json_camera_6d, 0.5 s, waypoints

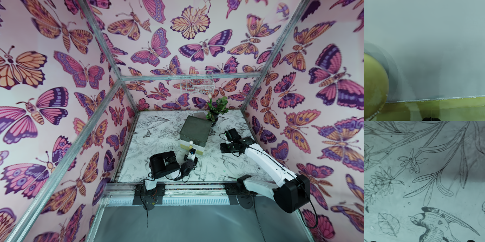R 323 204 799, 1 35 94, 100 -7 1, 70. L 99 246 866, 43 -52 74, 90 33 -29, 0. Camera 877, -3 -63 -77
{"right": {"position": [0.323, 0.204, 0.799], "rotation": [-0.066, -0.935, 0.349, 0.998, -0.065, 0.012], "gripper": 0.070}, "left": {"position": [0.099, 0.246, 0.866], "rotation": [0.095, -0.784, -0.613, 0.898, 0.333, -0.287], "gripper": 0.000}}

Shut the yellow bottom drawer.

{"right": {"position": [0.323, 0.203, 0.800], "rotation": [-0.068, -0.935, 0.348, 0.998, -0.066, 0.016], "gripper": 0.070}, "left": {"position": [0.105, 0.248, 0.870], "rotation": [0.104, -0.784, -0.611, 0.885, 0.353, -0.302], "gripper": 0.000}}
